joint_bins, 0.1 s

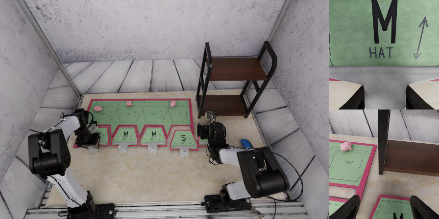R joints 8 82 20 37 8 0, 371 -276 94, 91 -1 -42, 1 -100 5, 73. L joints 7 108 71 -55 0 13, 323 350 28, -4 0 -100, -9 -100 0, 50. Camera -135 -36 892, 62 -2 -79, -7 -100 -3

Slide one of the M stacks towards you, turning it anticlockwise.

132 125 128 123 127 127 213 129 123 121 129 128 129 103
